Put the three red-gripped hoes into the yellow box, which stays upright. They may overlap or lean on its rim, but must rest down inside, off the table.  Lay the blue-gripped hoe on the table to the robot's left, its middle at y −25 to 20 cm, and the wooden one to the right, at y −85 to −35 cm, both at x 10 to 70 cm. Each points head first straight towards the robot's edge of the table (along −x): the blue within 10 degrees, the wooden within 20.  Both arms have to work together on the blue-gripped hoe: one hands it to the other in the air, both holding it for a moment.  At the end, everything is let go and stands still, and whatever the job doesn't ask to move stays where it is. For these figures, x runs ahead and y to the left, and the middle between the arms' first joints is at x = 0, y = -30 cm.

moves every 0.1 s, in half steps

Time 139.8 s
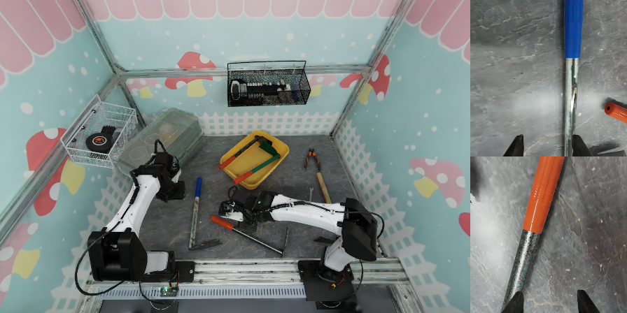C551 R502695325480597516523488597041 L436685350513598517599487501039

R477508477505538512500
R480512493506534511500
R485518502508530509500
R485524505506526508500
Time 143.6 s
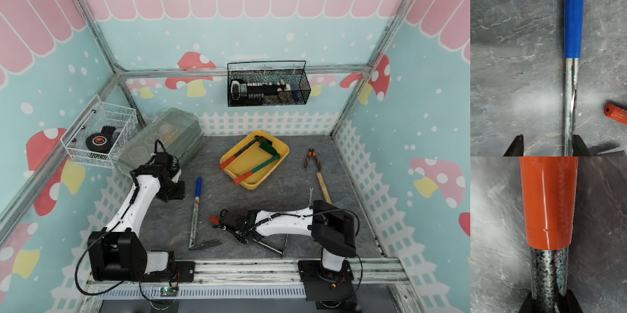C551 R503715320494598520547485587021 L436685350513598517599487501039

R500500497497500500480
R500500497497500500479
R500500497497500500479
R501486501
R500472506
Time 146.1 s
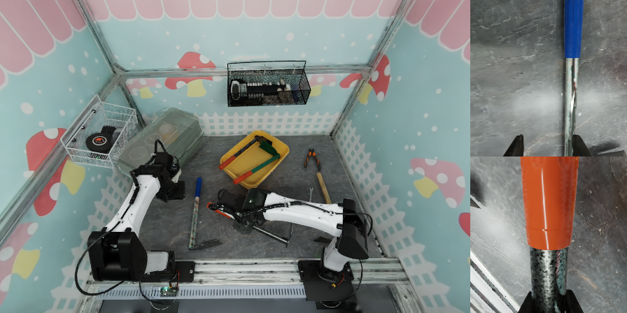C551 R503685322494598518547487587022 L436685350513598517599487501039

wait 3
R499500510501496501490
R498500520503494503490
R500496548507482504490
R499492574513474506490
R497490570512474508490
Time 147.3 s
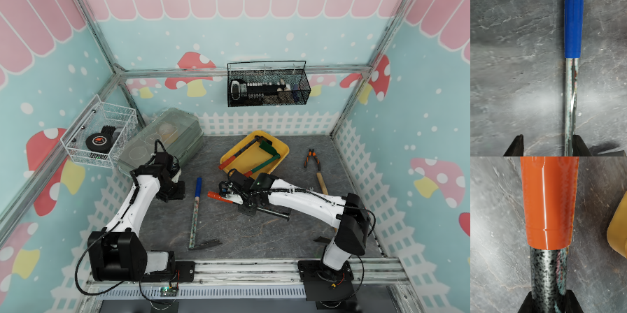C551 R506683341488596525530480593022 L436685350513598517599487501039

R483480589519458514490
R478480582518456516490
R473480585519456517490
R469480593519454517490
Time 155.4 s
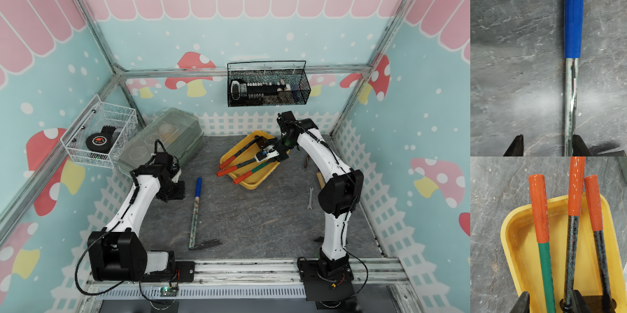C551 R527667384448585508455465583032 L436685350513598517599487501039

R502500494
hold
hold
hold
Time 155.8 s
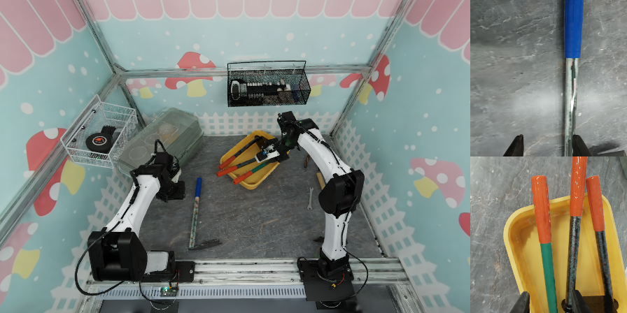C551 R527667383448585507455466583032 L436685350513598517599487501039

hold
hold
hold
hold
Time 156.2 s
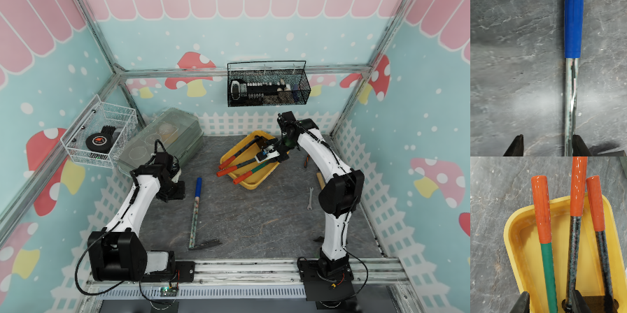C551 R527667383448585507455466583032 L436685350513598517599487501039

hold
hold
hold
hold
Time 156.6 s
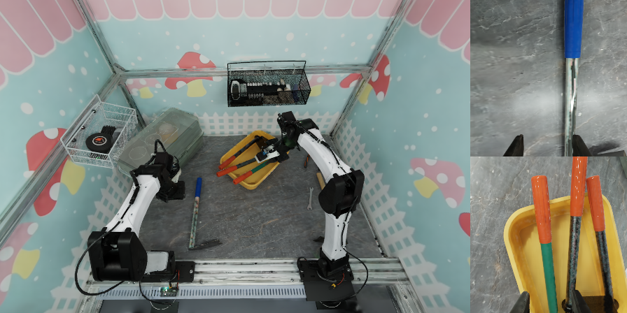C551 R527667383448585507455466583032 L436685350513598517599487501039

hold
hold
hold
hold
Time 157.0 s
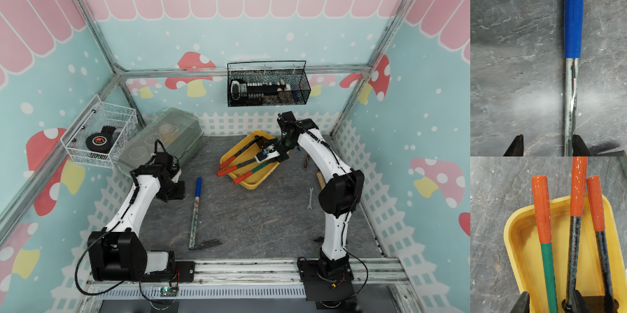C551 R527667383448585507455466583032 L436685350513598517599487501039

done
